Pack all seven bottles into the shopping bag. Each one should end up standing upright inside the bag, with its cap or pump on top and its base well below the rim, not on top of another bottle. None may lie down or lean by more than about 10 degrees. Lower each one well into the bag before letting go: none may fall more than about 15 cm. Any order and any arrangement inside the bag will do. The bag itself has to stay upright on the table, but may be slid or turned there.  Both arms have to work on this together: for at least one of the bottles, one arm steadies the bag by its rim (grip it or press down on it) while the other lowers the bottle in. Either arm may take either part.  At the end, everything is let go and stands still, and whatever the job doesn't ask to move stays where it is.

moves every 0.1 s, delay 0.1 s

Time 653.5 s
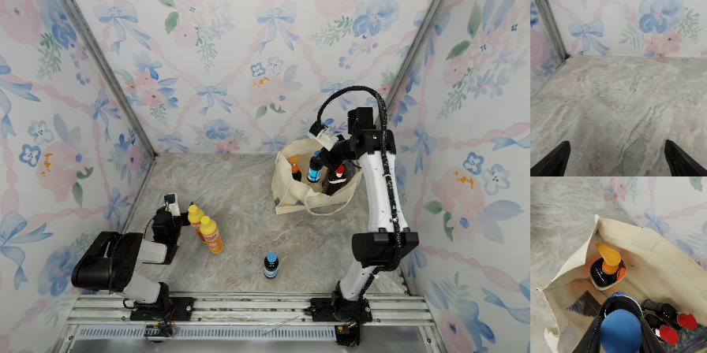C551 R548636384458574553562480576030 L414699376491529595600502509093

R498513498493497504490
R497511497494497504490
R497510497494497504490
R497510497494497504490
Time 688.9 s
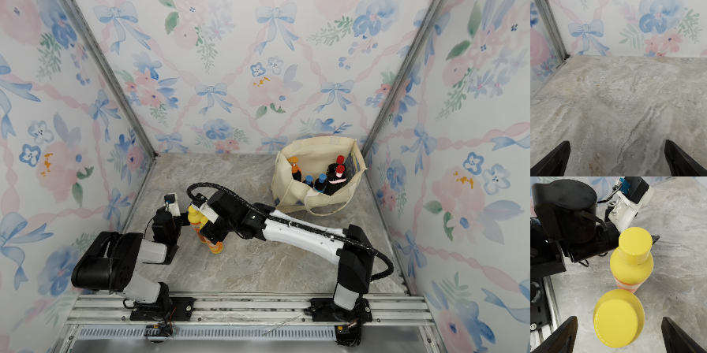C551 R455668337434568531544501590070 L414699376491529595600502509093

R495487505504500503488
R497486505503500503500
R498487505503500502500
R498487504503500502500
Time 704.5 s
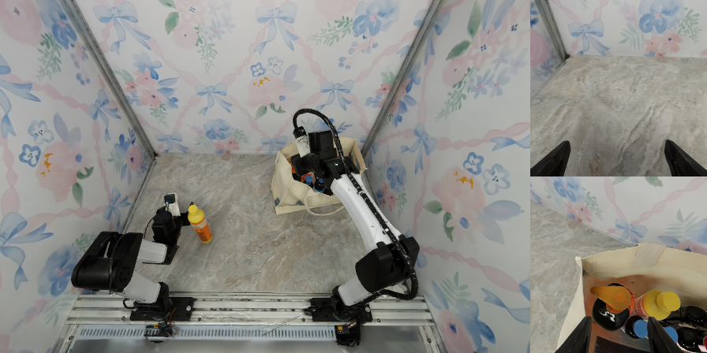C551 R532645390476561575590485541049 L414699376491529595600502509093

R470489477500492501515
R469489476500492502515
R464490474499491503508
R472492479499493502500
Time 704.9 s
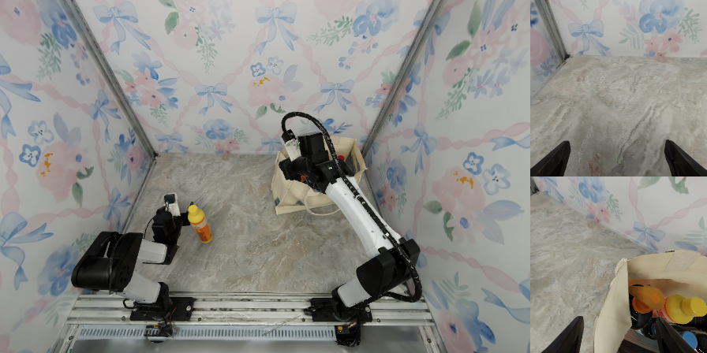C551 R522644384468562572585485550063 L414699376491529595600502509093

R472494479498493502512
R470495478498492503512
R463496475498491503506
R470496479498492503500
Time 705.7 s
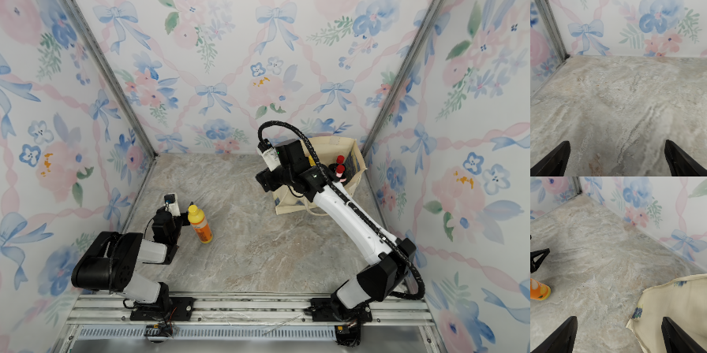C551 R502643372453562563575491565074 L414699376491529595600502509093

R468506483496493502500
R467511484495493501500
R460514480494491501500
R467511485495492501500
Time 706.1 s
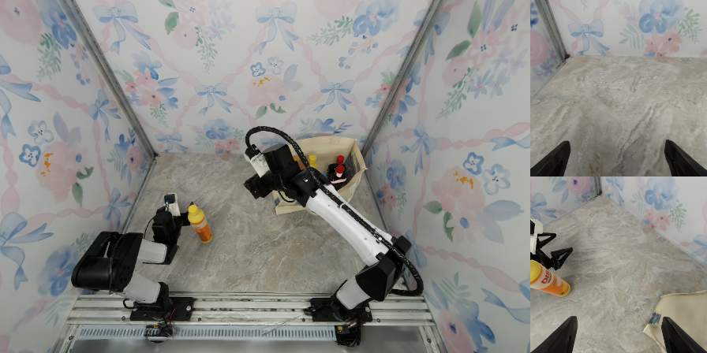C551 R492644365447563556569495572074 L414699376491529595600502509093

R467510486496493501500
R465509485496493501500
R458510481496491502500
R465509485497493502500
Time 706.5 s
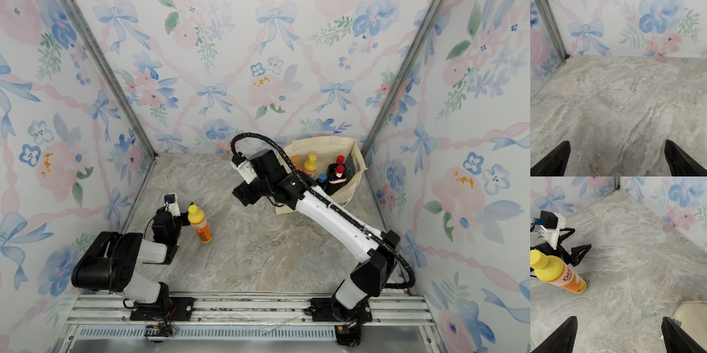C551 R482648360442565549563498578074 L414699376491529595600502509093

R467510487497494502500
R468509489498495502500
R465509489498494502500
R467509490498495502500
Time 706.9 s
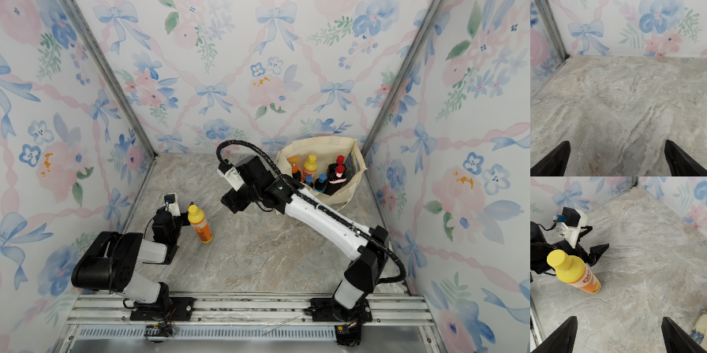C551 R473651355438567542557501582074 L414699376491529595600502509093

R474506493499496502500
R479504495499497502500
R481503496
R482503497500498501500
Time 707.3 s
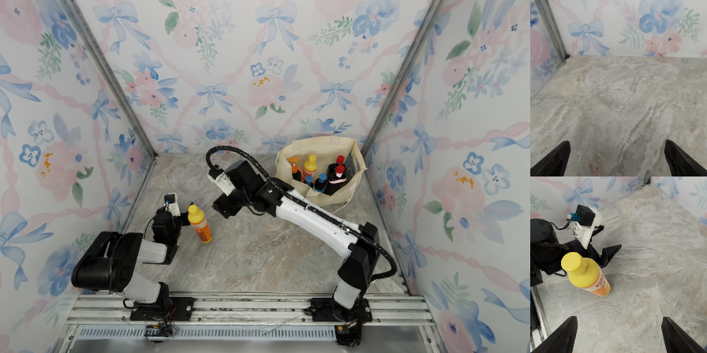C551 R466654352436567538554503584074 L414699376491529595600502509093

R483505496
R484505497500498500500
R485505498
R486504499500498500500
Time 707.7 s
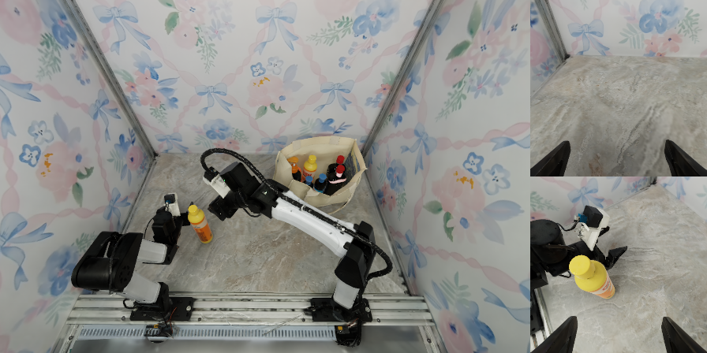C551 R463655351435567537552504585074 L414699376491529595600502509093

R488504499
R490503499
R492503499
R492502499
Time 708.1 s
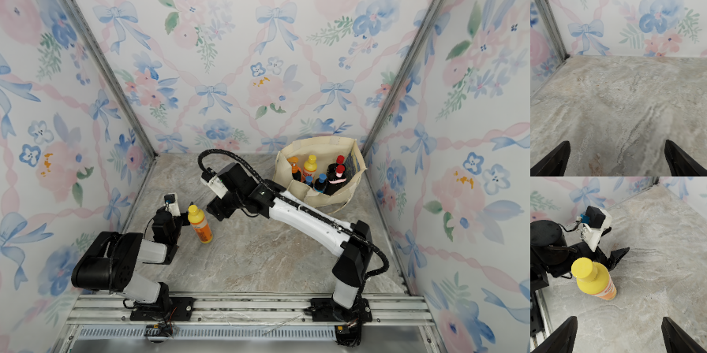C551 R462655351435567536551504586074 L414699376491529595600502509093

R492502499
R492502500
R494502500
R497502501
hold
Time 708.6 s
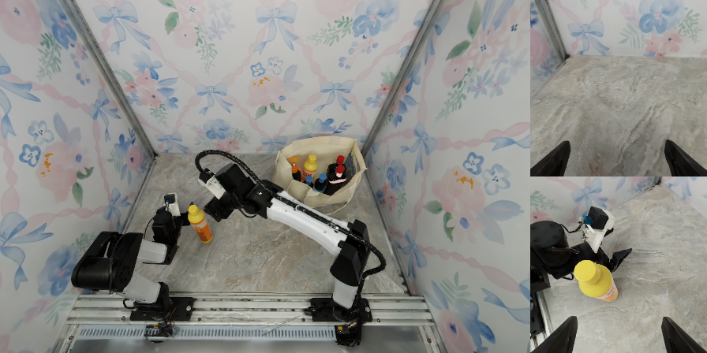C551 R460656350435567535550504586074 L414699376491529595600502509093

hold
hold
hold
R490502499501500501500
R479504498501499502500
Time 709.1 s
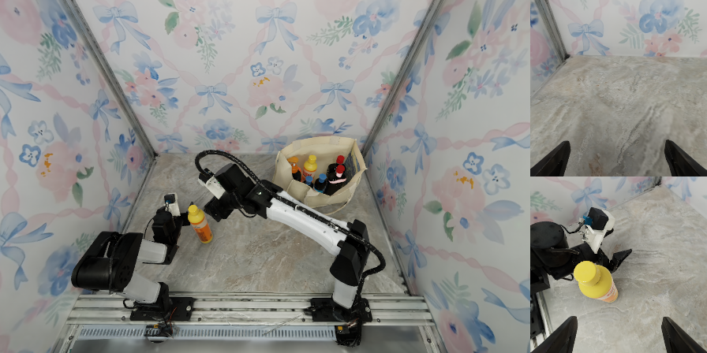C551 R459656350435567535550504586074 L414699376491529595600502509093

R470509496502498502500
R467513496503498501500
R470514500504499500500
R471512504505501500500
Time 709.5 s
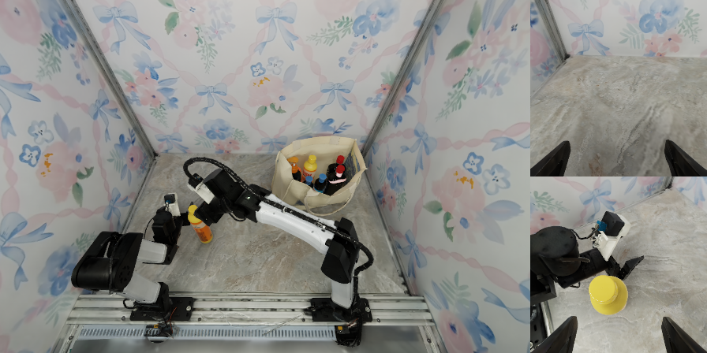C551 R450660348432566533547504588074 L414699376491529595600502509093

R474512505505501499500
R477514502504500498500
R486511501503500498478
R494506502502500499478
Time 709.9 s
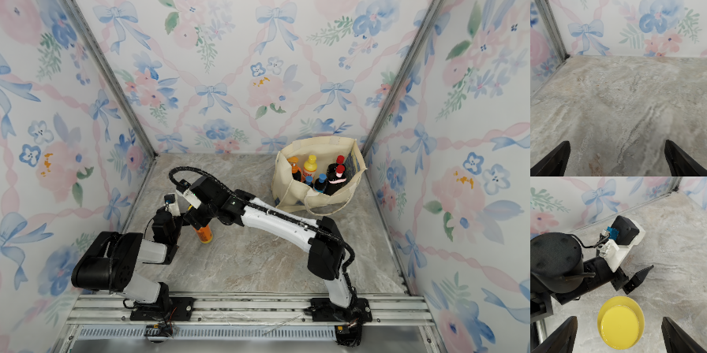C551 R441665348433566534546501589070 L414699376491529595600502509093

R500500504502501499488
R502497505
R502498505
R502501504
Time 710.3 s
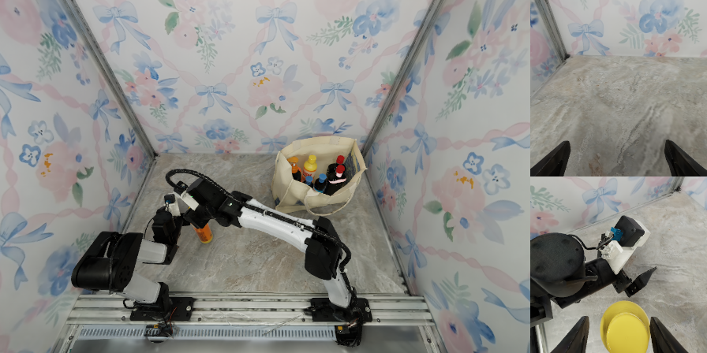C551 R440665348433566534546500589053 L414699376491529595600502509093

R502501503501501499460
R502501503501500499460
R502501502500500500465
R501501501500500500470
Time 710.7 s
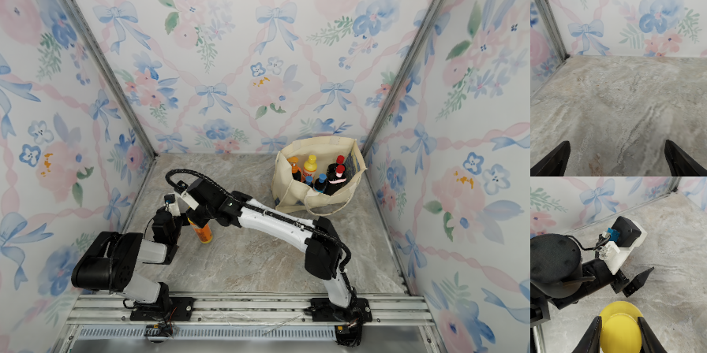C551 R440665348433565536547499589031 L414699376491529595600502509093

R501501500500499500470
R500501499500499500470
R500486500
R500471499
R500457499
